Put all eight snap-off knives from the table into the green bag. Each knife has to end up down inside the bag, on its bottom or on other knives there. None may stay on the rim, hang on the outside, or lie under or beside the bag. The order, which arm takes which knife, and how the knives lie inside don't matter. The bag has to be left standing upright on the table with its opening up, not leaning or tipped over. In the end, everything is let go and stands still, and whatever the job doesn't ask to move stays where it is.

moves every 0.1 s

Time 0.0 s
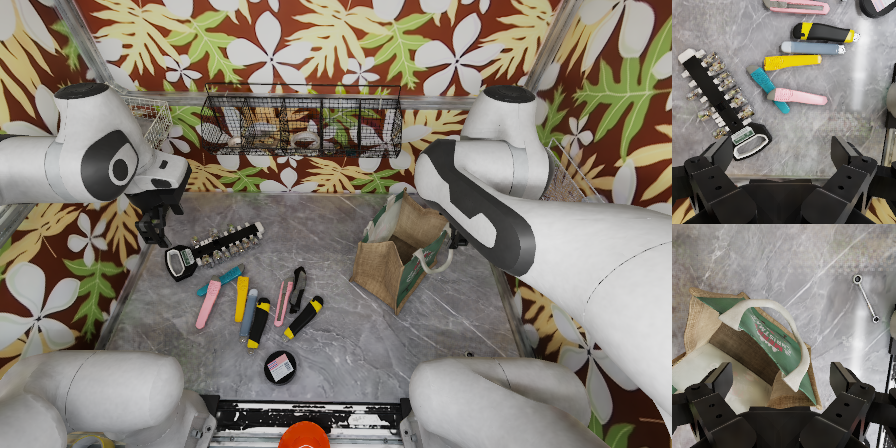C550 R562644367502600504499504400085e561563245 L408645366501600502500502400085e409563247

R507496496 L509501503500495501464
R513493491 L519502506500491502464
R520488486 L527507509499486503467
R522487484 L527511509499483504476
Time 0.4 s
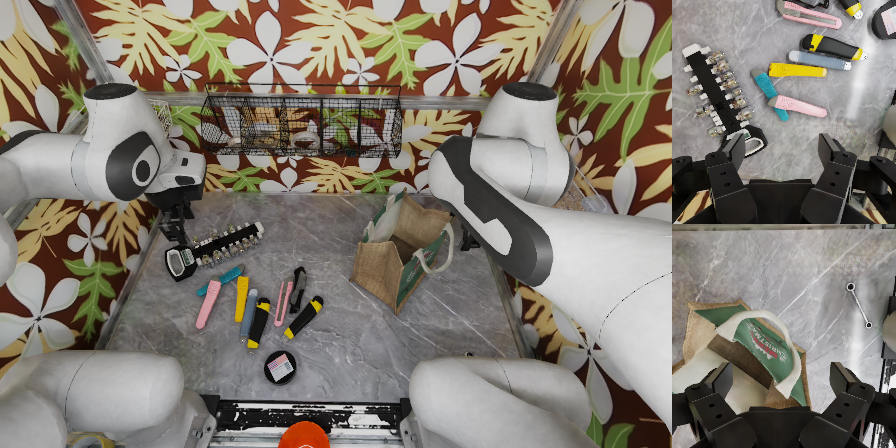C550 R568641363501600504499504400085e560565241 L416647368497600501517502401060e411562249

R523488484 L522515508499483504485
R523488485 L518516507499482504494
R522487485 L514517506498482503500
R522487485 L513518506498483503500
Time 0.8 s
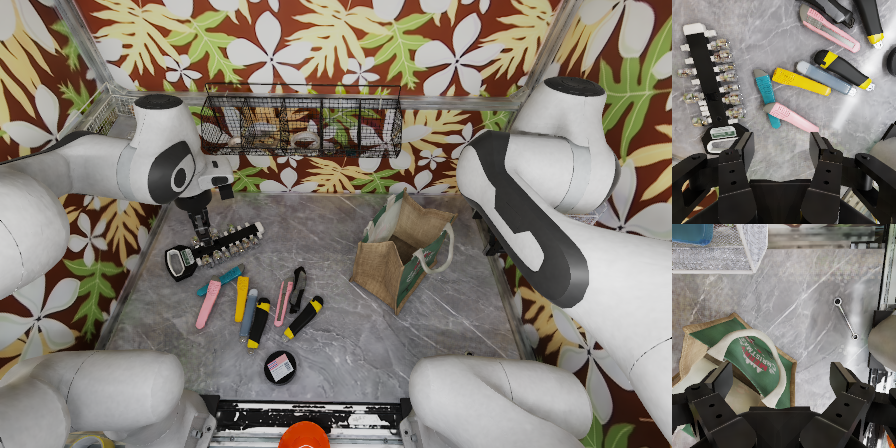C550 R577635357501600504499504400085e560569235 L424654371492600498542501409049e415559257

R517490488 L511519504498483503500
R513493491 L509519504498482503500
R509495494 L507519504498482503500
R509495494 L507519504498483503500
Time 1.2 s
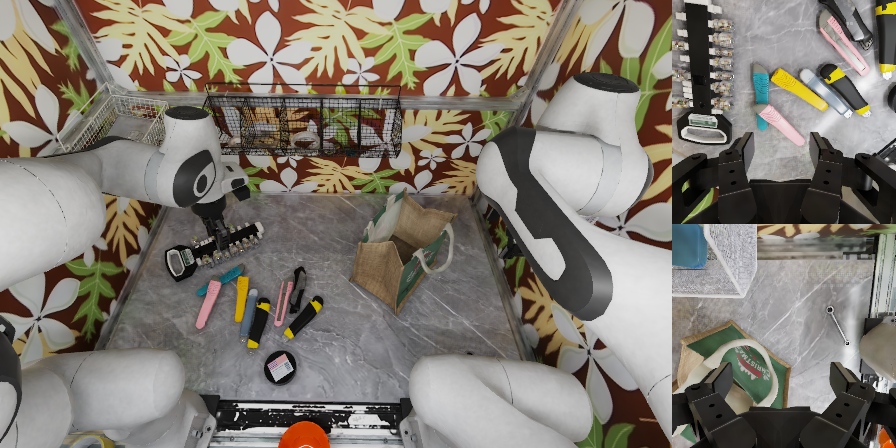C550 R582633353501600504499504400085e559571233 L427662371489599492565501424049e418557266

R508495494 L506520503497483503500
R508495494 L505519503497482503500
R509495494 L504519503497482502500
R509495494 L503520502497483502500
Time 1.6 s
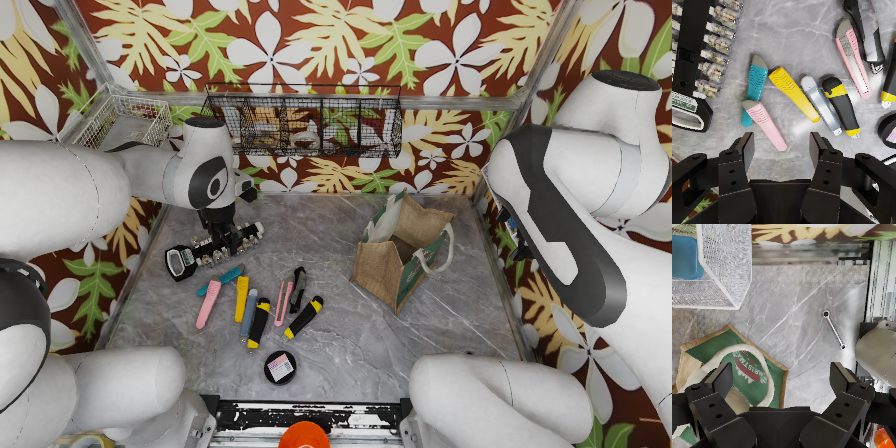C550 R586631351501600504499504400085e558572231 L429671372488598484583501444049e418555276

R508495494 L503521502496483502500
R508495494 L503521503496482502500
R505497497 L503521503497482501500
R502499499 L502521501497483501500
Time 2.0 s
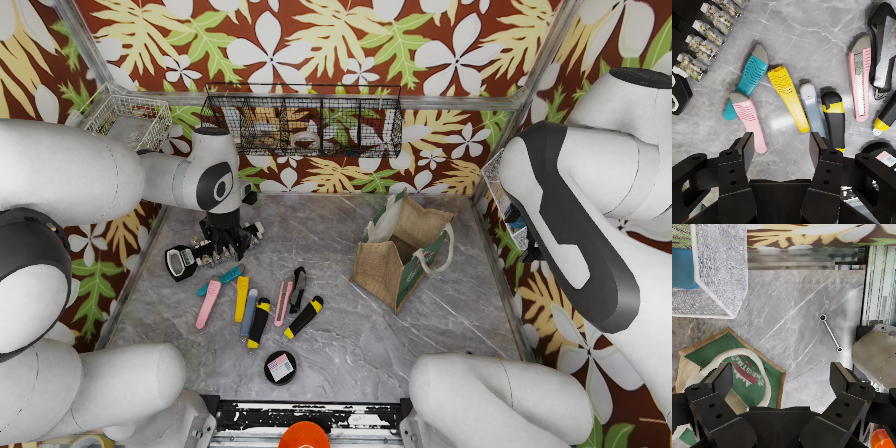C550 R588629349501600504499504400085e558573230 L430680372492597476595500469049e417555287

L502523500496483501500
L502524501496483501500
L501522503497486500500
L501518502498489500500
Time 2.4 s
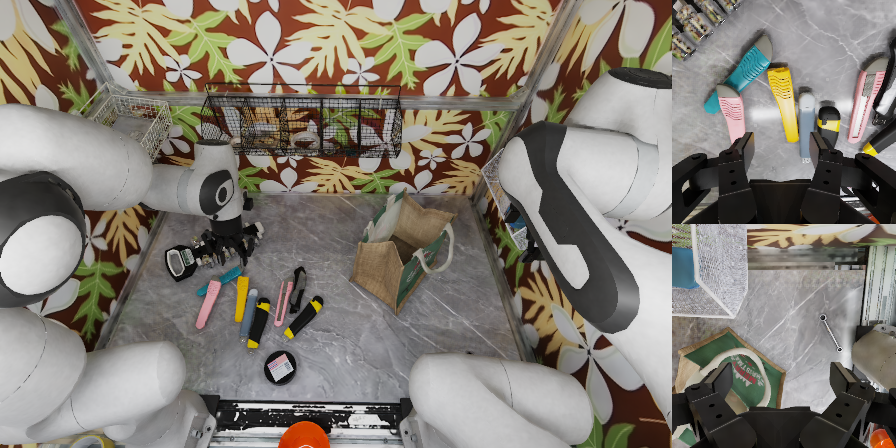C550 R588629349501600504499504400085e558573230 L430689372497595470600500491049e415556297

L501513501499491500500
L501511501499492500500
L500511501499493499500
L500512501498494499500
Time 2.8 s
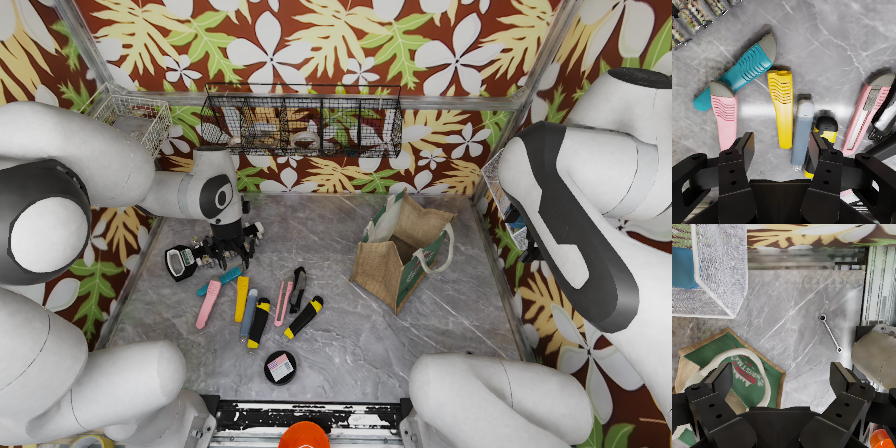C550 R588629349502600504499504400085e558573230 L430694372501595468600500503049e413557302

L500507501499497500500
L501506501499497500500
L500506501500496500500
L500508500499497500500
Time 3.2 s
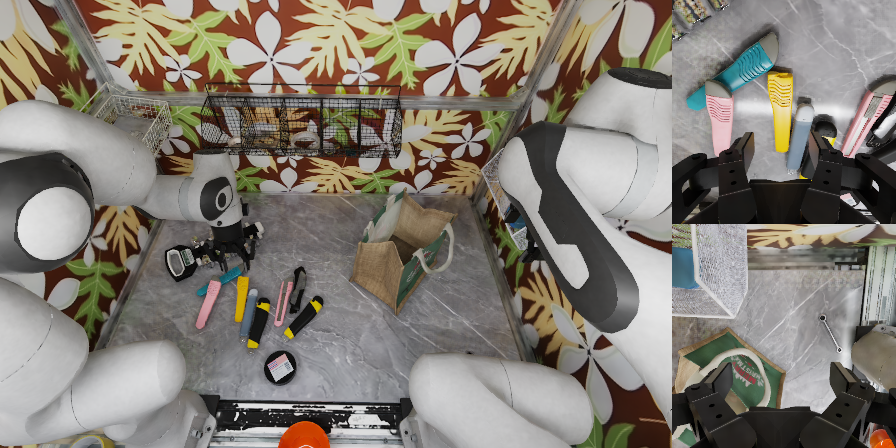C550 R588629350502600504499504400085e558573231 L431697372503594467600500508049e412558305

L500508500499497500500
L500507501500497500500
L500508502500497500500
L499506500
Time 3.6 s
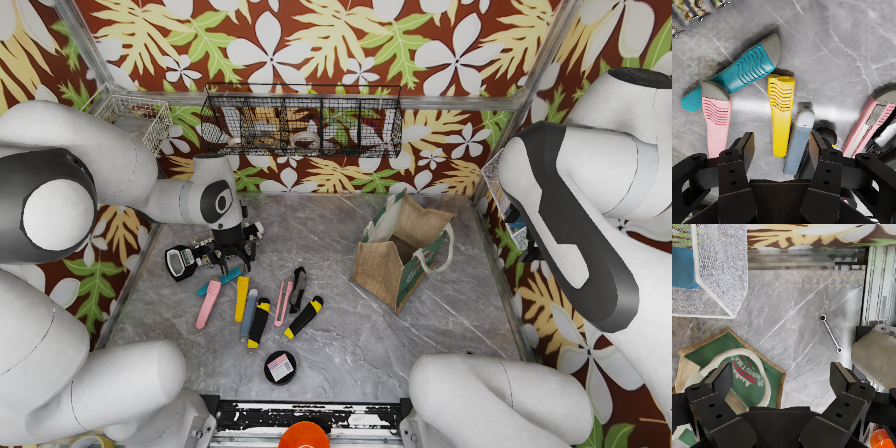C550 R588629350502600504499504400085e558573231 L431699372504594466599500512049e411558308

L500503500
hold
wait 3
L499509501
L499519502
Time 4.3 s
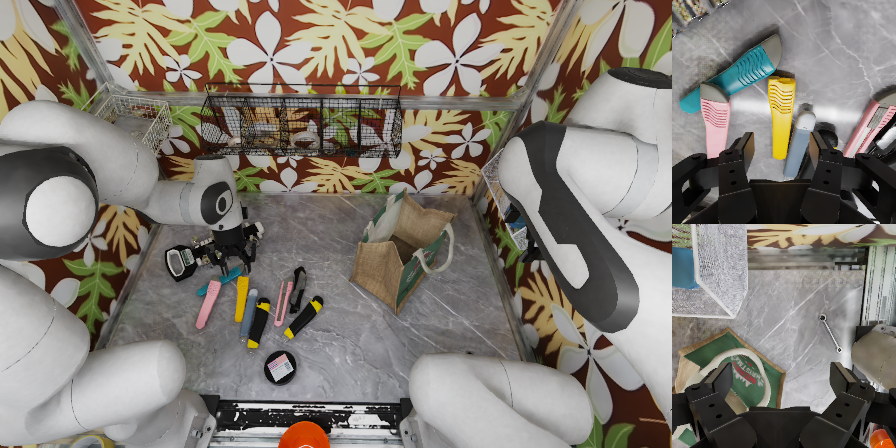C550 R588629350502600504499504400085e558573231 L430701372504594466599500512049e411559310

L499526502
L500524502
L500515502
L501512501
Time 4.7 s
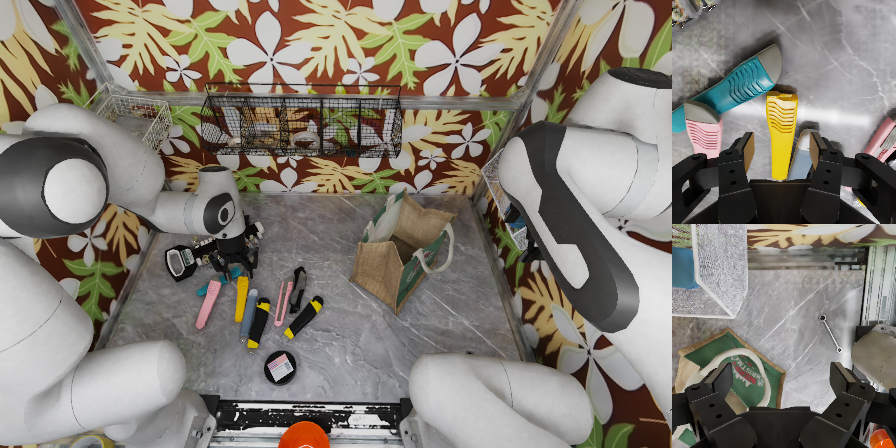C550 R588629350502600504499504400085e558573231 L430710372504594466599500512049e408562317

L500511501
L500513501
L500508501
L501507500
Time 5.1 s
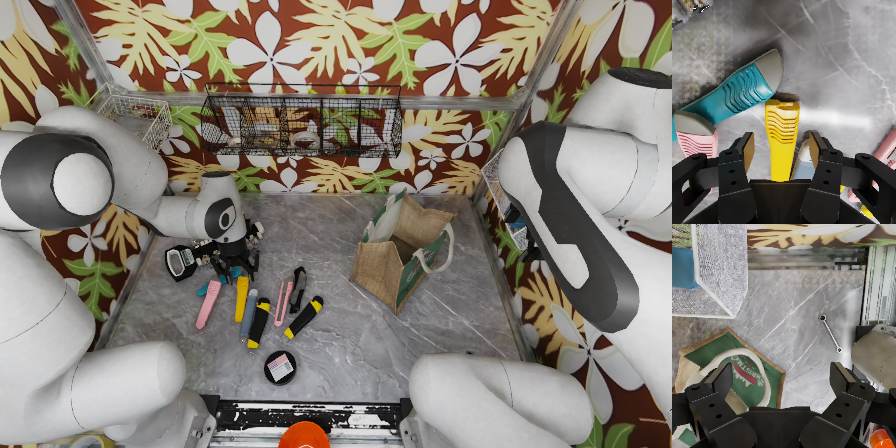C550 R588629350502600504499504400085e558573231 L430714372504594466599500512049e407564321

L501506500
L500508500
L500509501
L500508501
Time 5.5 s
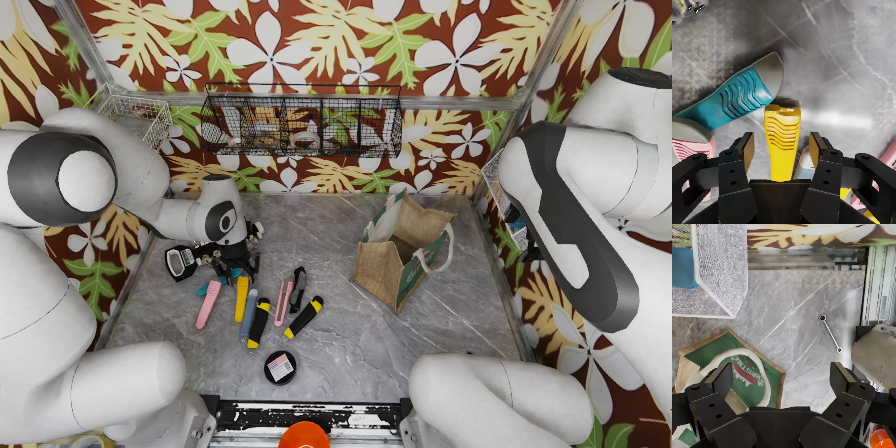C550 R588629350502600504499504400085e558573231 L430716372504594466599500512049e407565323

L501508501
L500506500
L500503501
hold
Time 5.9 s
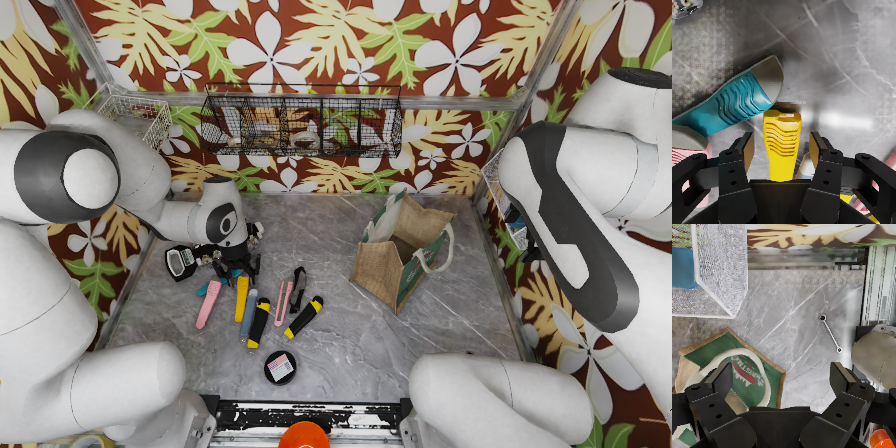C550 R588629350502600504499504400085e558573231 L430718373504594466599500512049e407566324

hold
hold
hold
L500501500500500499460
L500500500500500499460
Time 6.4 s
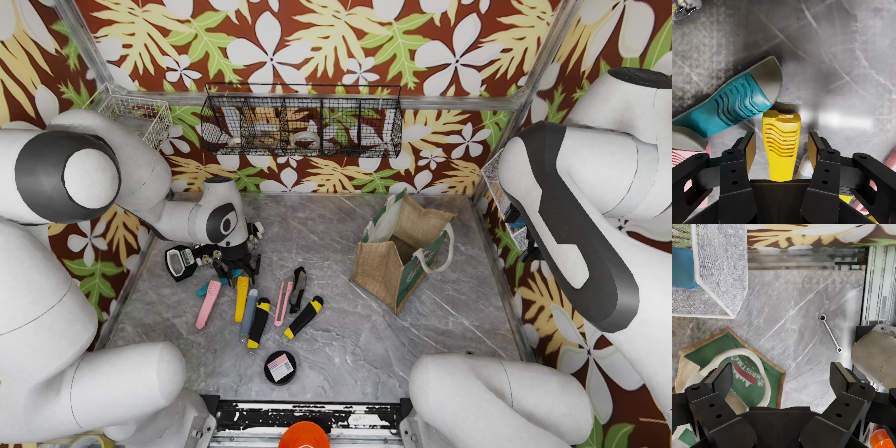C550 R588629350502600504499504400085e558573231 L430718373504594466599500512042e407566324

L500500500500499500460
L500500500500500500463
L500500500500500500469
L500500500500500500469
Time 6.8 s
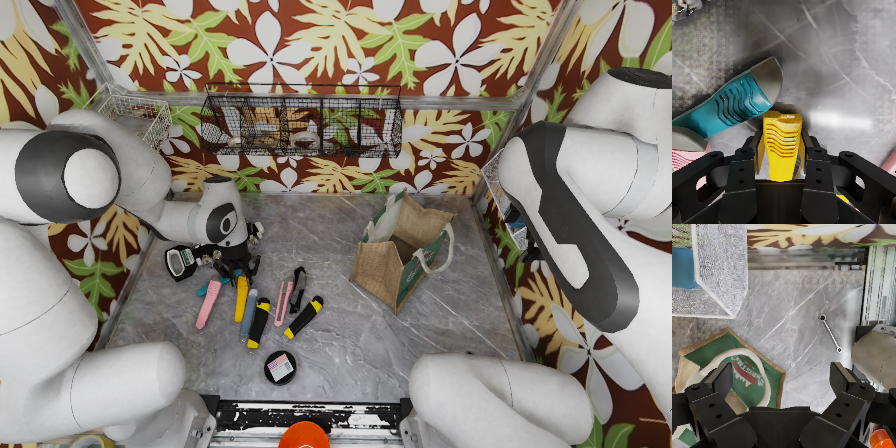C550 R588629350502600504499504400085e558573231 L430718373504594466599500512031e407565324

L500500500500500500469
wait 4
L501490500
L501479500
L510461501
L518452501501500500490
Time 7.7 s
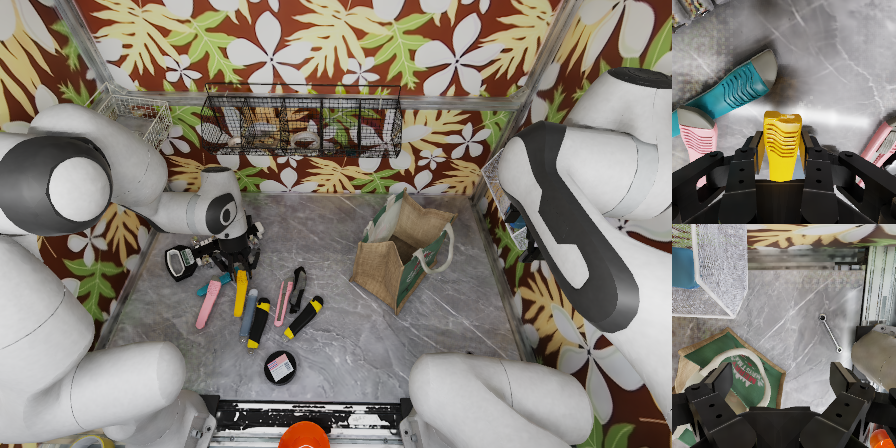C550 R588629350502600504499504400085e558573231 L433708374504594467599500512031e409562316

L530451503503500500490
L535455505504500500490
L539460506504500500490
L540461507504501500490
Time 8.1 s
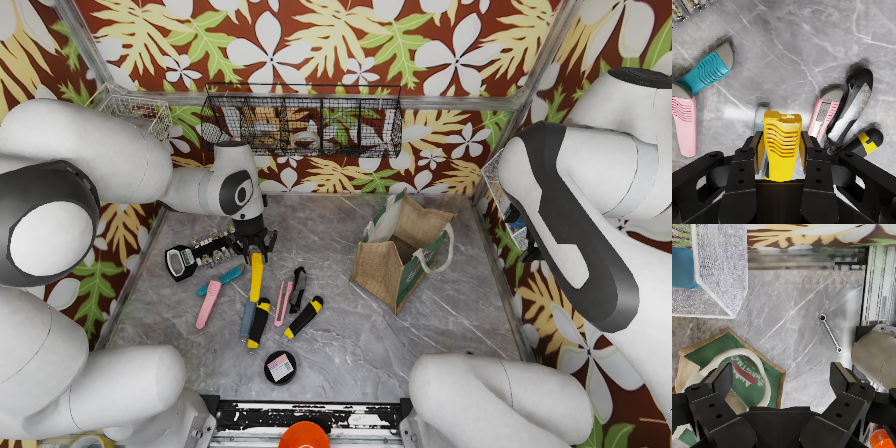C550 R588629350502600504499504400085e558573231 L448689376504596473599499511031e415557302

L541462507505501501490
L542463507506500501490
L543464507506500500490
L543465507506501500490
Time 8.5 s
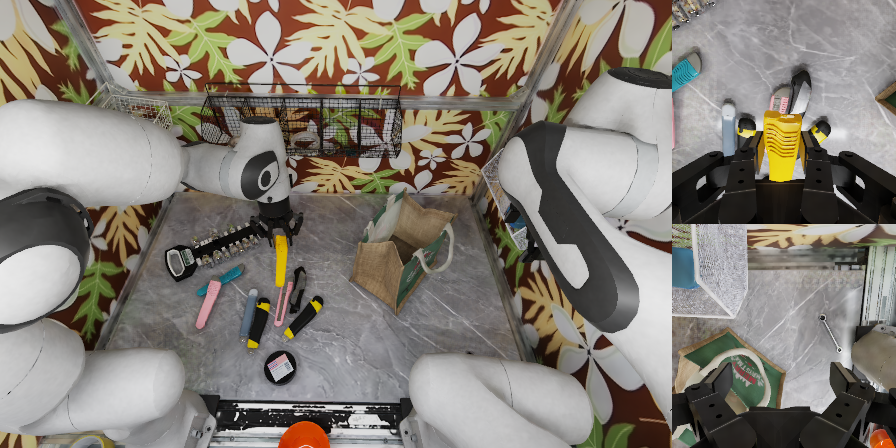C550 R588629350502600504499504400085e558573231 L466674380503598482600498510031e419556295

L544466507506501501490
L544467508506501501490
L543468508506501501490
L542470509506501501490
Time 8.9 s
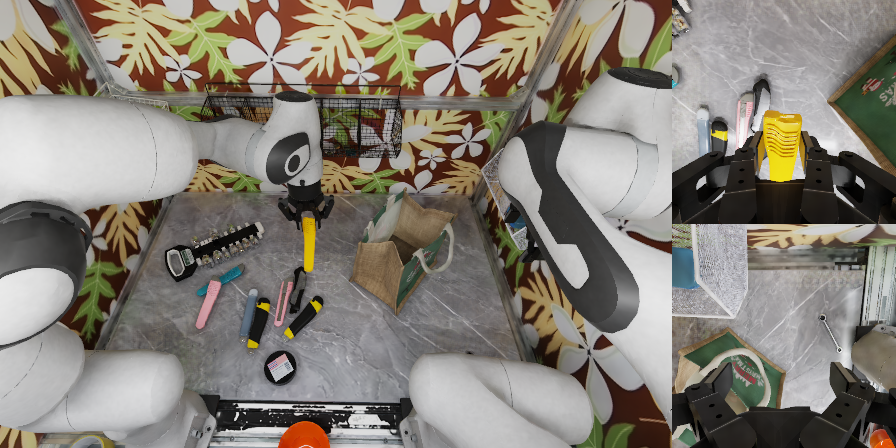C550 R588629350502600504499504400085e558573231 L485660383503600492600498508031e421556294

L537477507505500501490
L531481506504500501490
L526483506504501501490
L528482506504501500490
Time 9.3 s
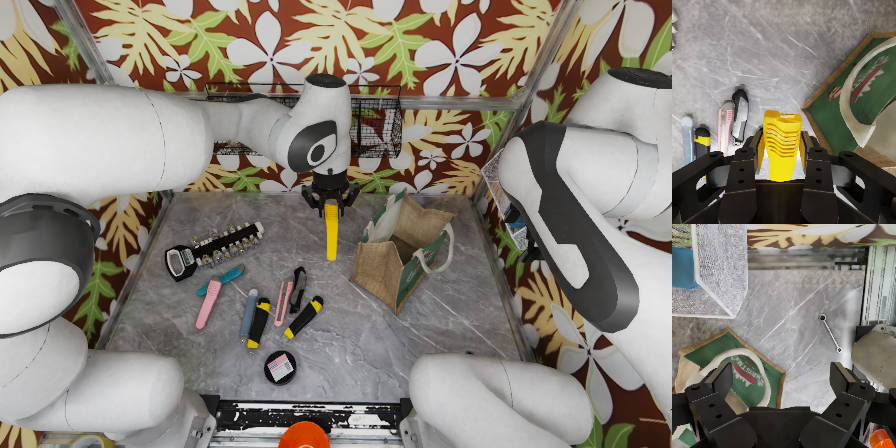C550 R588629350502600504499504400085e558573231 L499651386502600499600498506031e422557298

L529482505504500500490
L529483506504500501490
L529484506504500501490
L530483506503500501490
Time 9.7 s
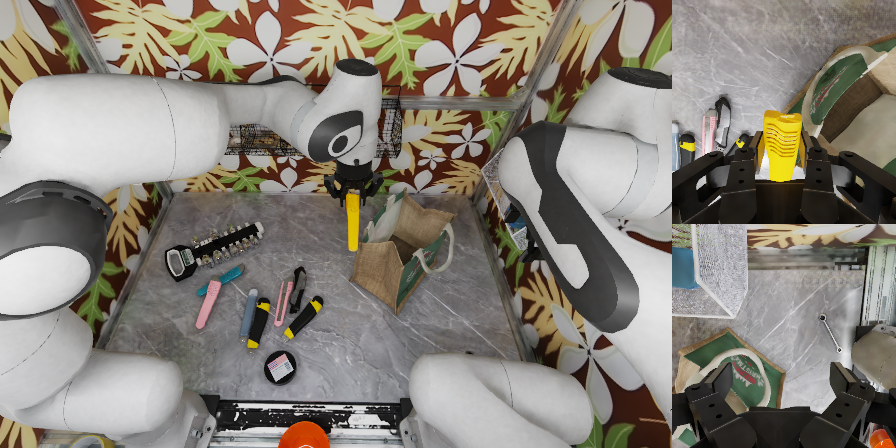C550 R588629350502600504499504400085e558573231 L511644388502600505600497506031e424559304

L529484506503500501490
L530484507503501501490
L531485506503501500490
L530485506503500500490
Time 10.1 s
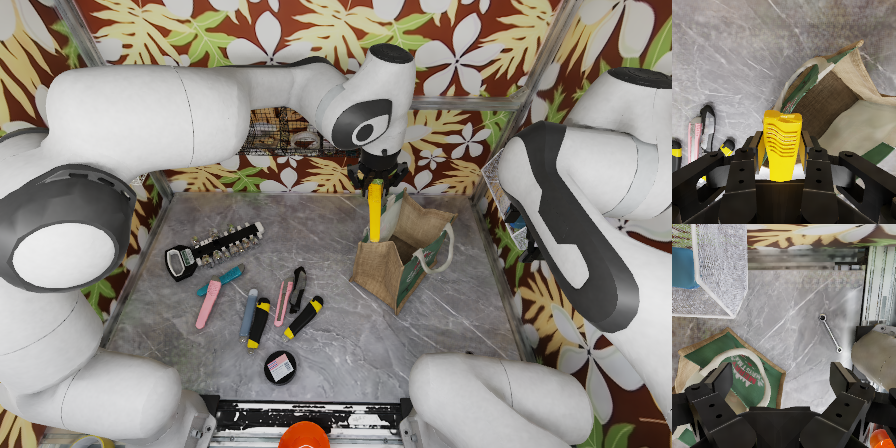C550 R588629350502600504499504400085e558573231 L524638391503599510600497504031e428562312

L530486506503500501490
L532487506503500501490
L530489506
L524491506502500500490
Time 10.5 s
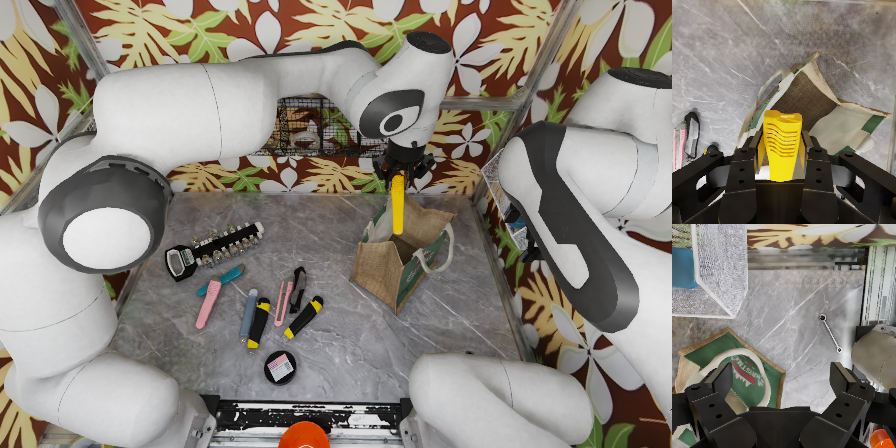C550 R588629350502600504499504400085e558573231 L537633393503599513600497504031e434567319

L513494504
L509496502
L508497502
L512497503501500501490
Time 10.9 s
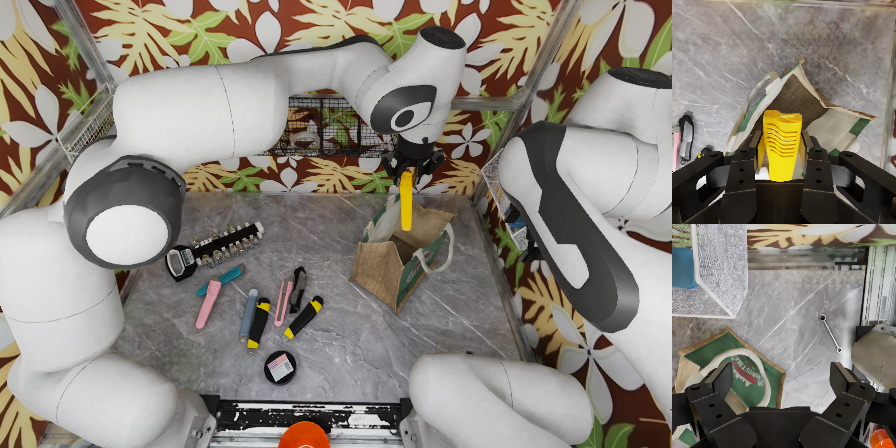C550 R588629350502600504499504400085e558573231 L541632394503599514600497503031e437570322

L512497502
L507497501
L505497502
L505498502
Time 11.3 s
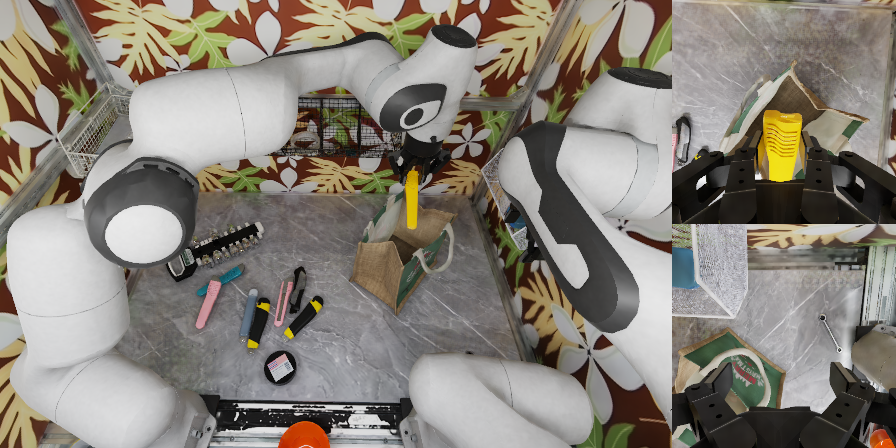C550 R588629350502600504499504400085e558573231 L544632395502599515600497503031e440573324

L508498501
L507498501
L507498501
L507499501
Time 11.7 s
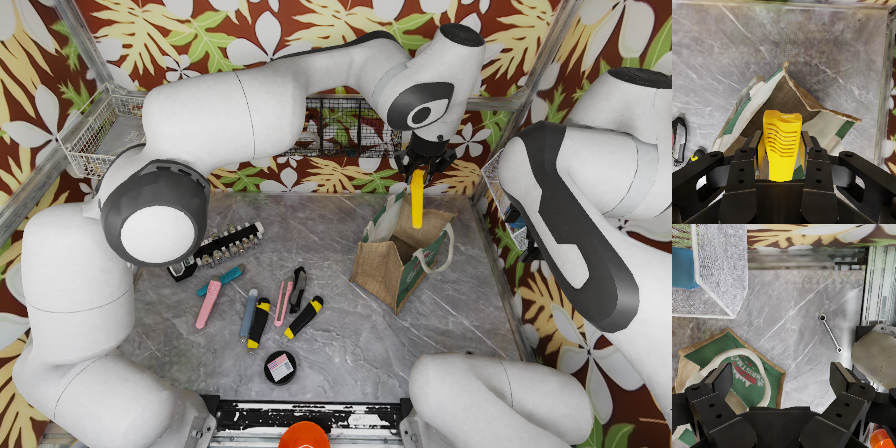C550 R588629350502600504499504400085e558573231 L548631395502599515600497503031e442575325

L505499501
L502498501
L500498500
hold
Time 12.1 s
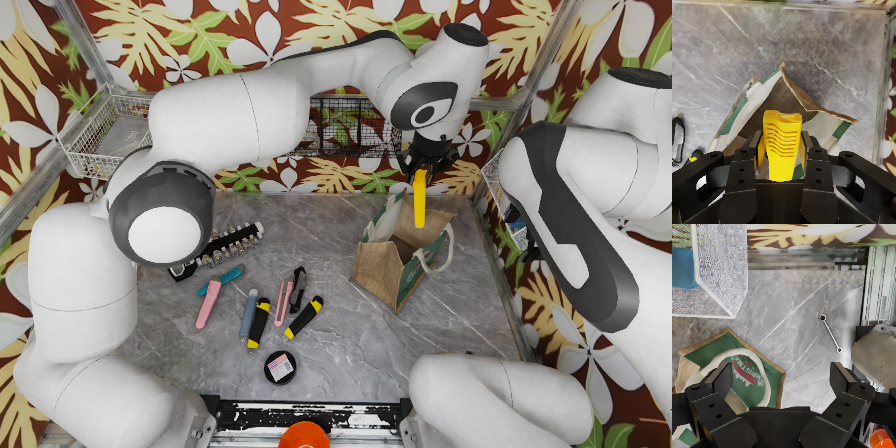C550 R588629350502600504499504400085e558573231 L549631395502599515600498503031e443576325

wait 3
L499508497504500500490
L499517495507500500490
L499528494509501500490
L498532498510501500490
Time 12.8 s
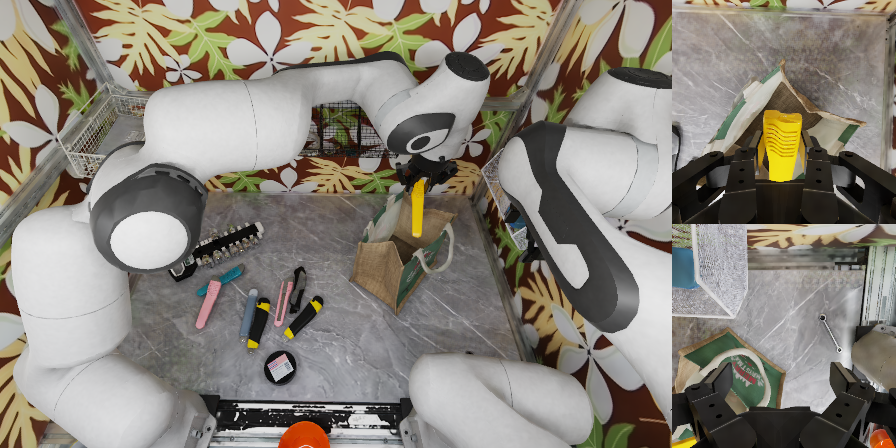C550 R588629350502600504499504400085e558573231 L549639394501597525600498502031e442573322

L498534501506500499490
L499534499
L500532501
L501532501
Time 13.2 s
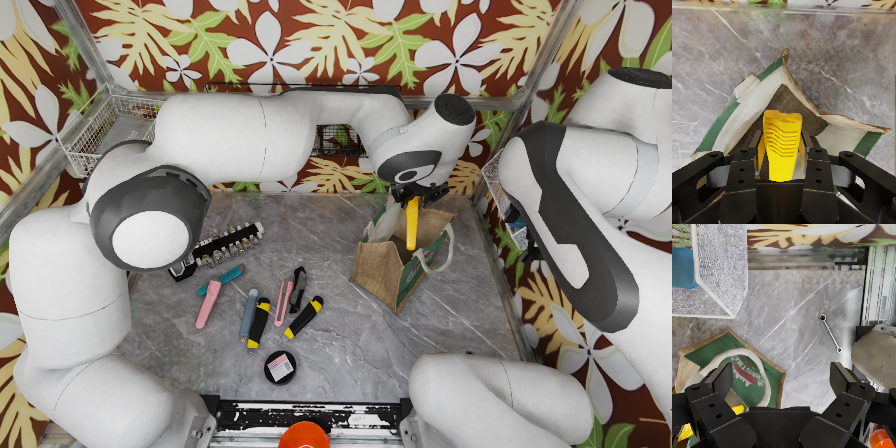C550 R588629350502600504499504400085e558573231 L548653394502596528600497502031e441573323

L501533500
L500533500
L500532501
L501533500
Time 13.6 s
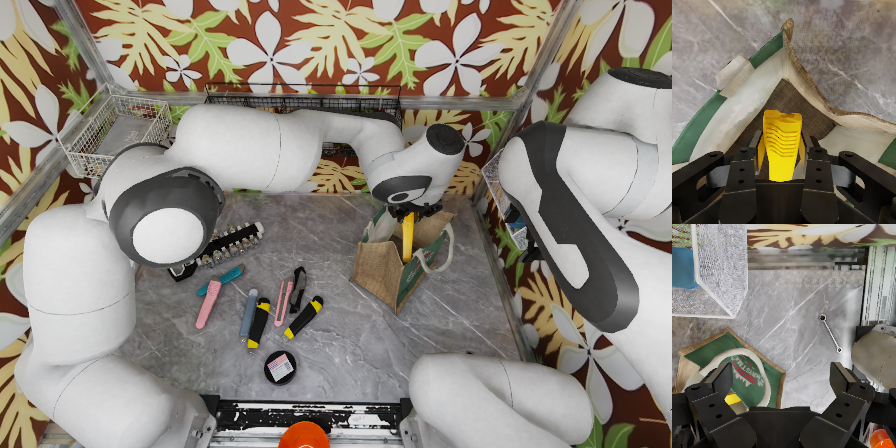C550 R588629350502600504499504400085e558573231 L548667394502596528600498502031e443576326

L501533500
L501533500
L501532500
L501532500
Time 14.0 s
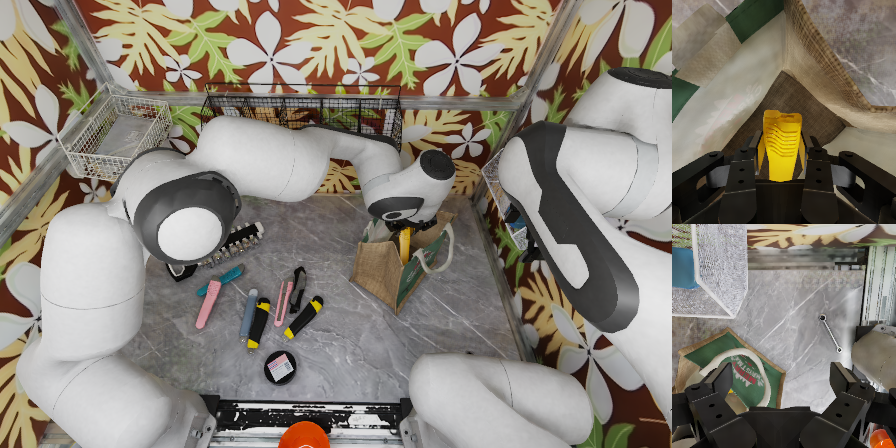C550 R588629350502600504499504400085e558573231 L548681394502596528600498502031e446580329

L501527500
L500522501
L500515501
L501512500
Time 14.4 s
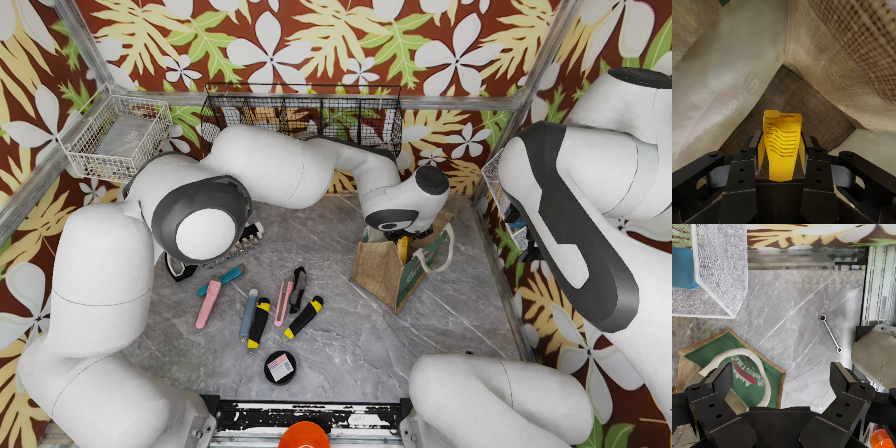C550 R588629350502600504499504400085e558573231 L548690394502596528600498502031e448583331

L501511499
L501511500
L500510500
L501509500
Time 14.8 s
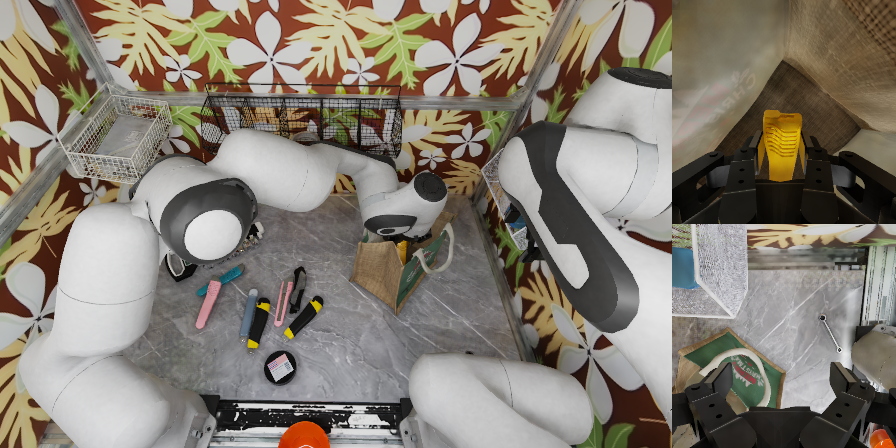C550 R588629350502600504499504400085e558573231 L548694394502596528600498502031e449585332

L501507500
L501507500
L501507500
L501508500
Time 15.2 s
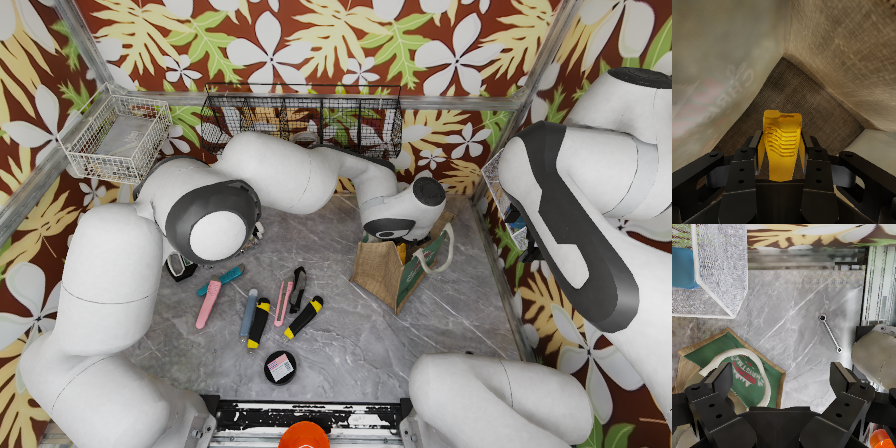C550 R588629350502600504499504400085e558573231 L548697394502596528600498502031e450586332

L501505500
L501501501500500500514
L501498500500500500511
L500499500500500500511
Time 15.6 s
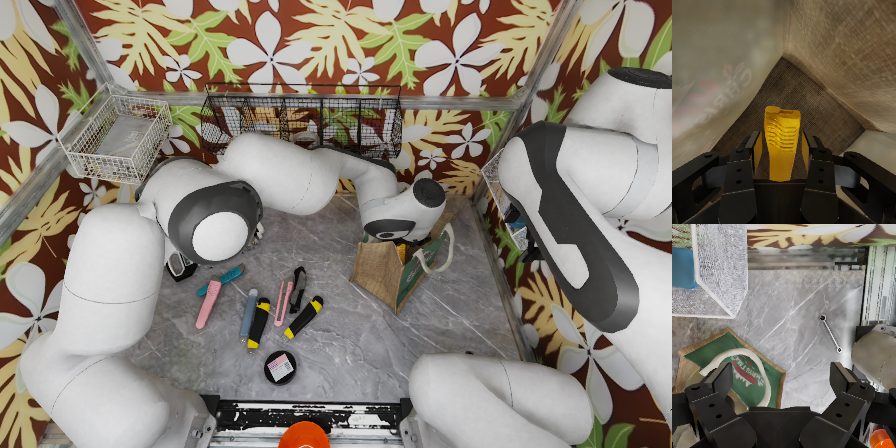C550 R588629350502600504499504400085e558573231 L548698394502596528600498502039e450586332

L500500499500500500505
hold
hold
hold
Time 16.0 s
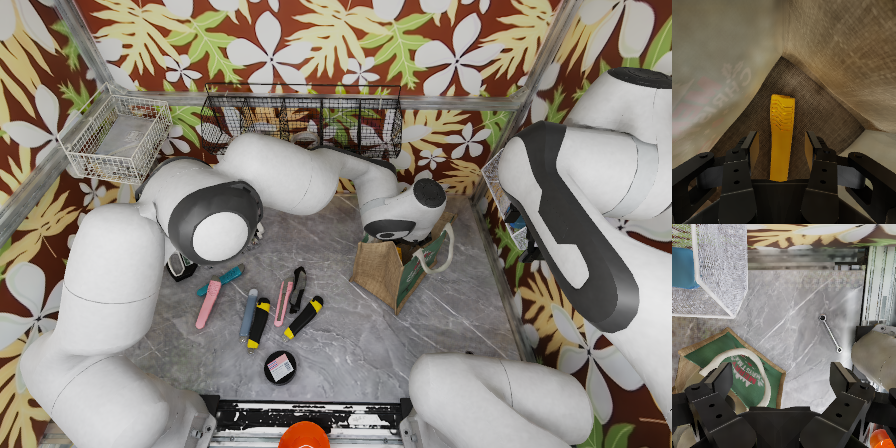C550 R588629350502600504499504400085e558573231 L548698394502596528600498502041e450586332

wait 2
L499489500
L499478500
L499459500
L500450499
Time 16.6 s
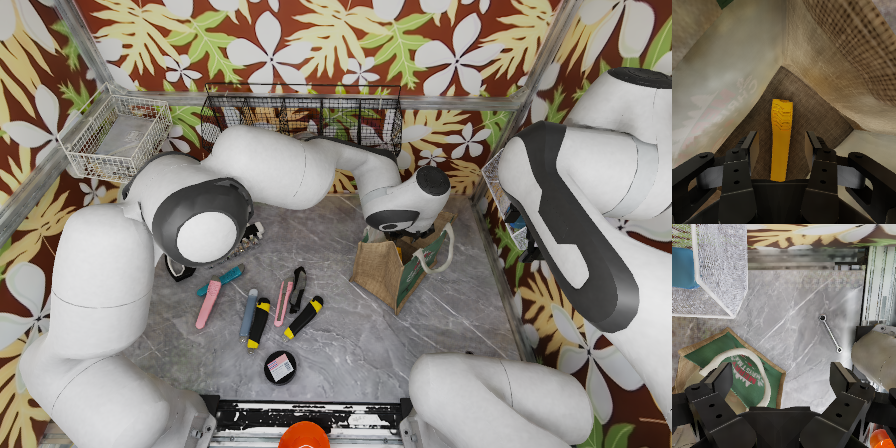C550 R588629350502600504499504400085e558573231 L548686394502596529600497503041e448581329

L500449499
L499455499
L499455499
L498449499
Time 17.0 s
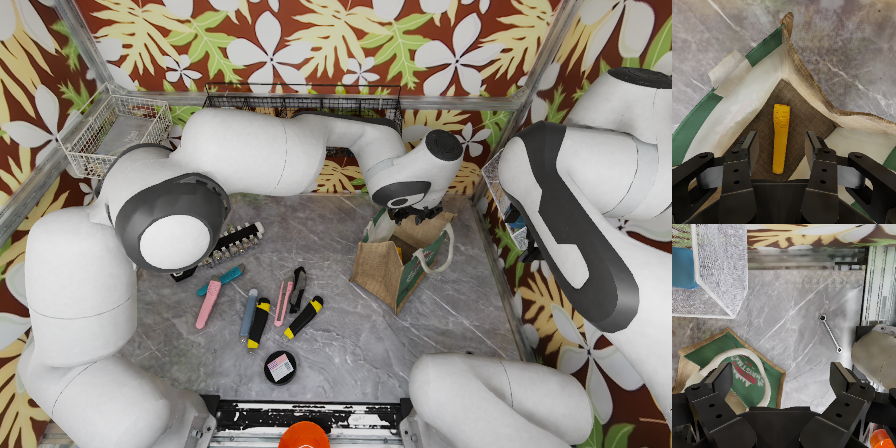C550 R588629350502600504499504400085e558573231 L548665394502596529600497503041e444574323

L494444498
L489445497
L479459496498501500500
L472469495497501500500
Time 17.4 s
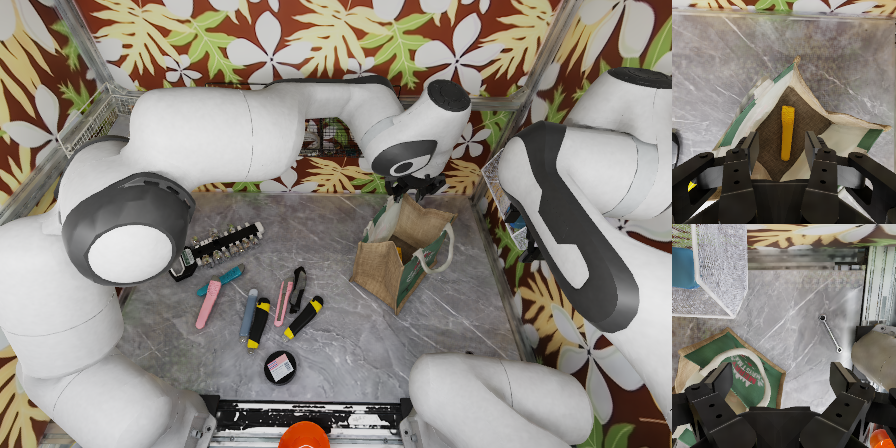C550 R588629350502600504499504400085e558573231 L542644393502596528600497502041e438567316

L467483494497501500500
L467490493497501500500
L467497492497501500500
L467500493497501500500
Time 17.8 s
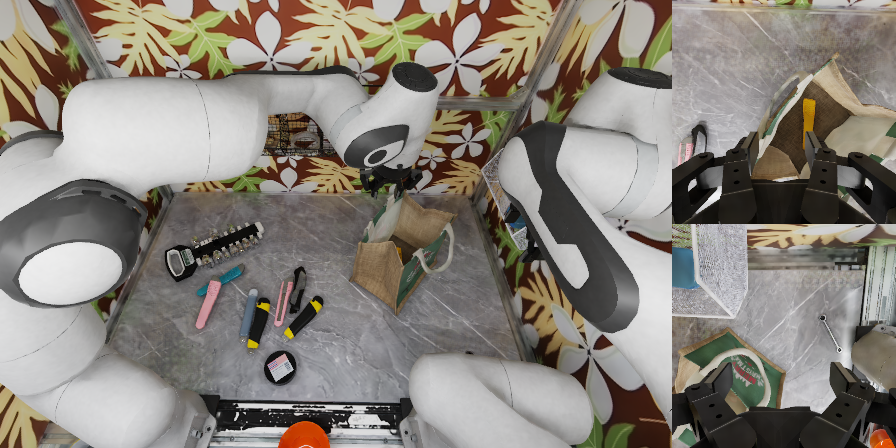C550 R588629350502600504499504400085e558573231 L527639391501597523600498502041e430561307

L467502493497501499508
L467503493496501499508
L466505493496501500506
L467506494497502500500
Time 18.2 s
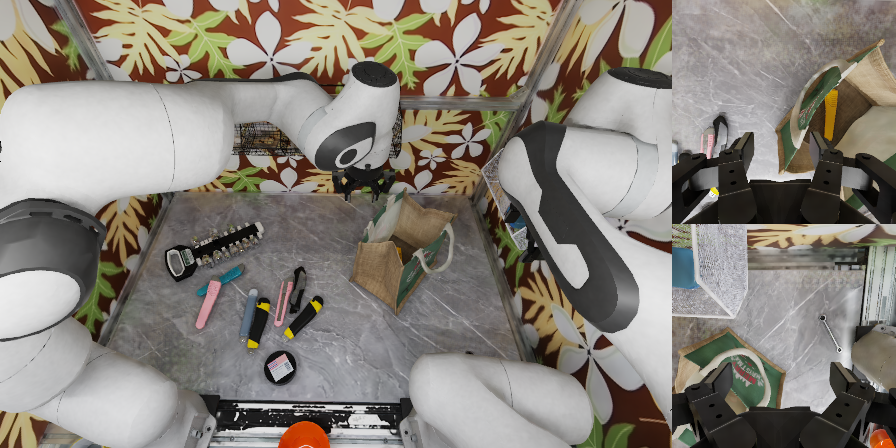C550 R588629350502600504499504400085e558573231 L513641388501598518600499501049e424557298

L469508493497502499500
L468509493496501499500
L468510494496501500500
L469509495496501500500
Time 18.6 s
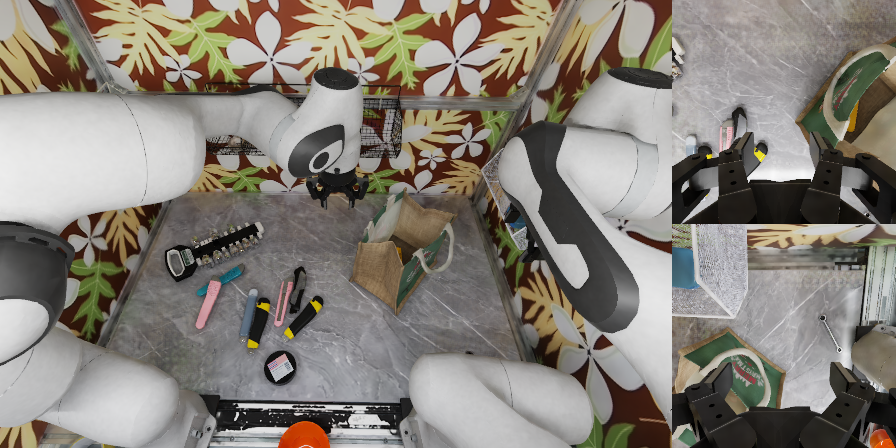C550 R588629350502600504499504400085e558573231 L499645386501599513600499500049e420556290

L469510494496501500500
L468511494496502500500
L468512493496502500500
L469512493496501499500
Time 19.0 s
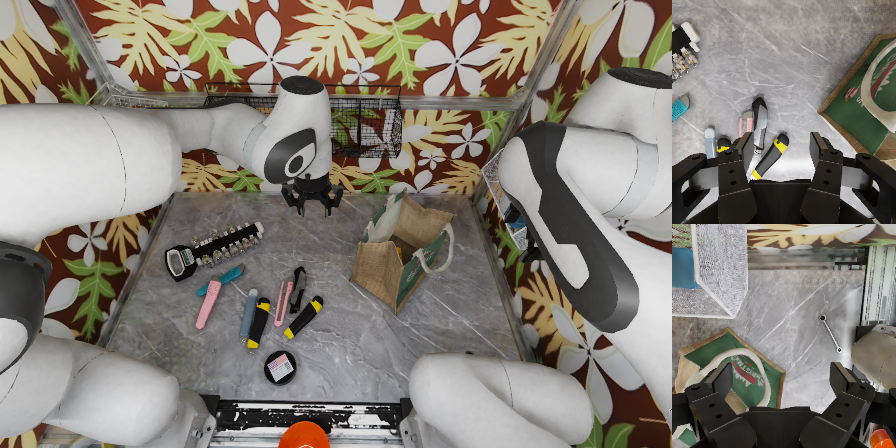C550 R588629350502600504499504400085e558573231 L485649383501600507600499498049e418555285

L470512494496501499500
L470513495496502500500
L470514495496502500500
L470514494496501500500
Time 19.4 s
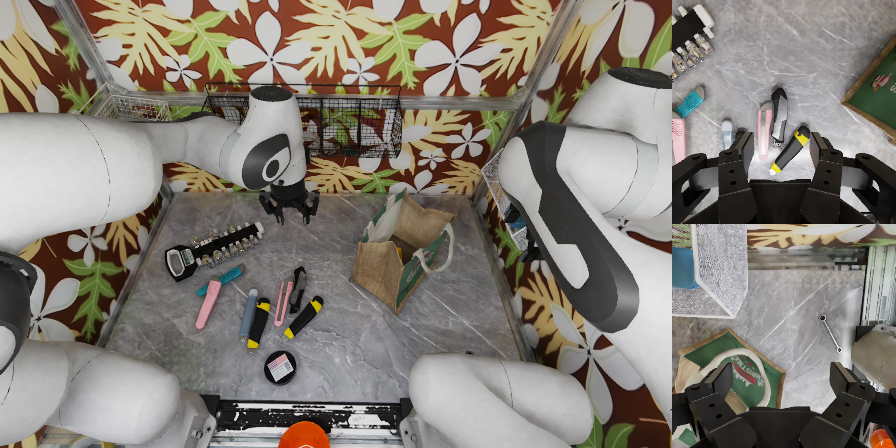C550 R588629350502600504499504400085e558573231 L472655381501600500600499497049e415555282

L469514494496501500500
L470515494496501500500
L471515494496501500500
L471515494497502500500
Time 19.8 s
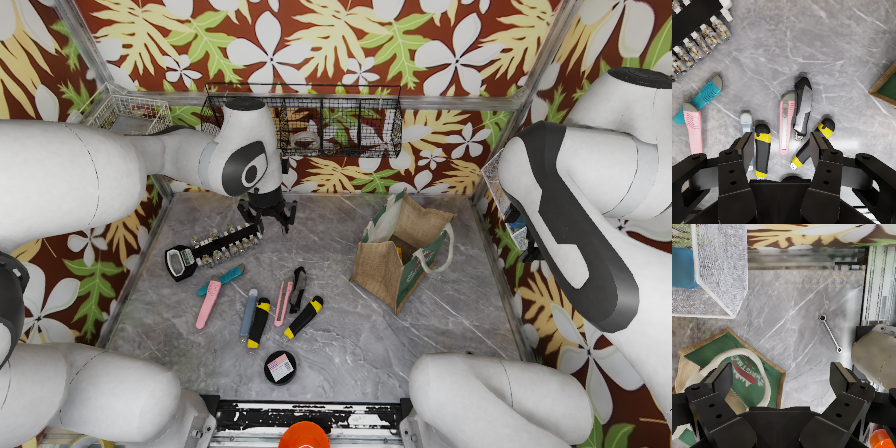C550 R588629350502600504499504400085e558573231 L459662378501600494600499496049e414555280

L471515494497502500500
L471516495496501500500
L471517496496501500500
L472518496497501500500
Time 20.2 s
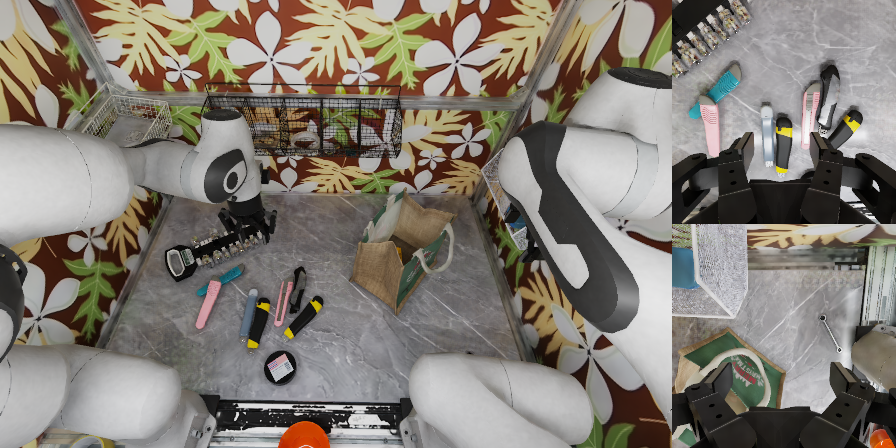C550 R588629350502600504499504400085e558573231 L447668376500599489600499495049e413555280

L472519496497501501500
L472519496497502501500
L472519497497502500500
L472520497497501500500
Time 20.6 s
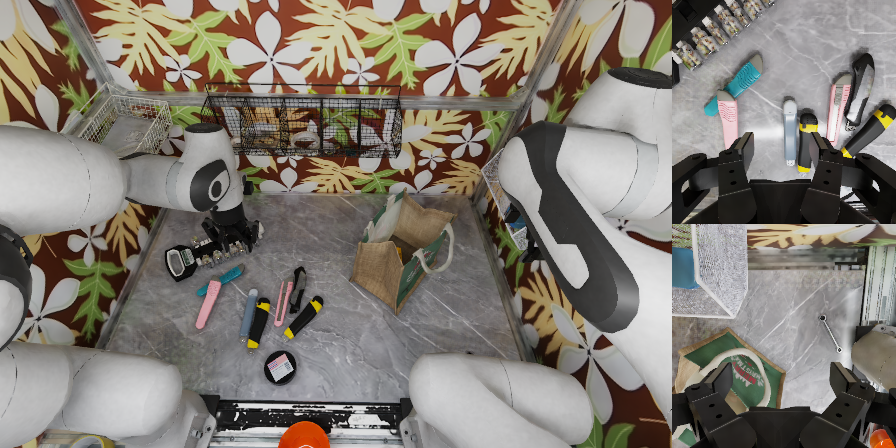C550 R588629350502600504499504400085e558573231 L434676374500599484600499493049e412554283

L472521497497501501500
L473521497
L473521497498501500500
L473522496497501500500
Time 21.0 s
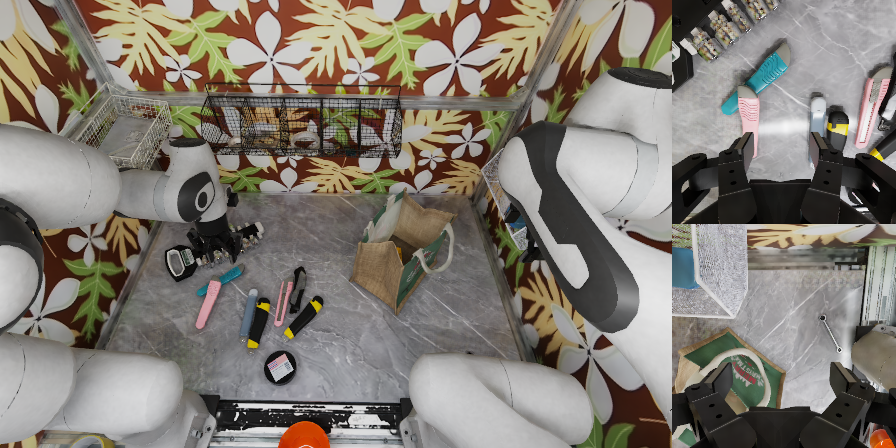C550 R588629350502600504499504400085e558573231 L423685372499598480600500493049e411555287

L477521498
L481518500
L490510499
L493506500499501500500
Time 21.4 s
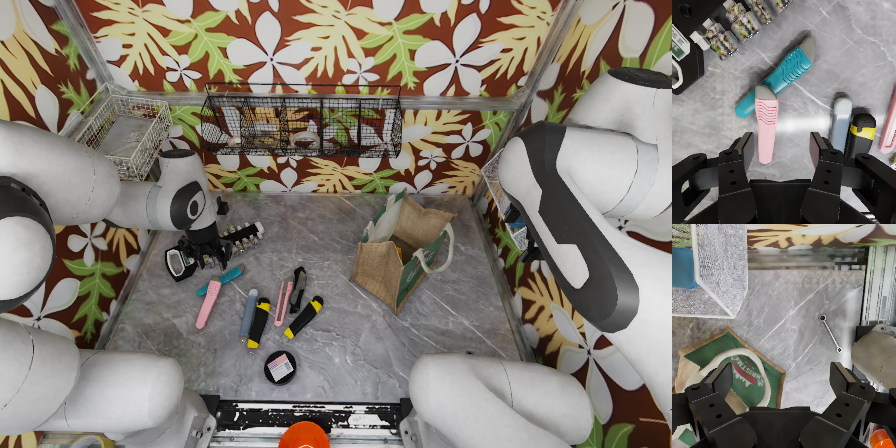C550 R588629350502600504499504400085e558573231 L416691371499598479600500493049e410555292

L494506500
L491509500
L490510501
L495506501
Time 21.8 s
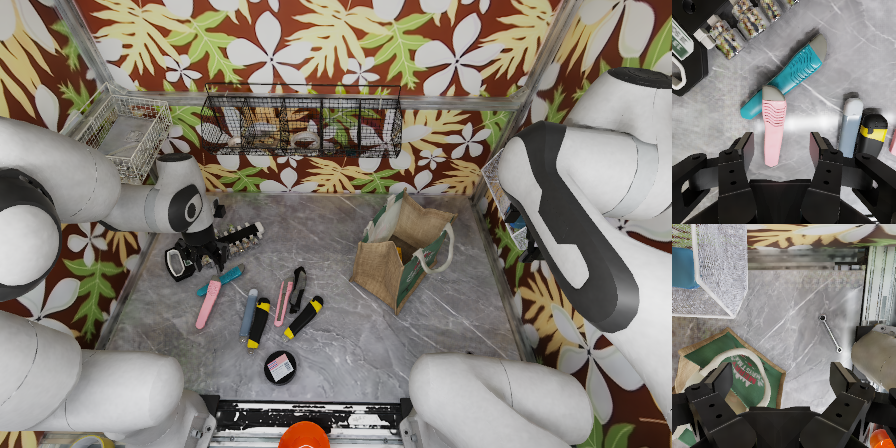C550 R588629350502600504499504400085e558573231 L413694370499598478600499492049e410555294

L496506500
L496505500
L495507500
L496507501
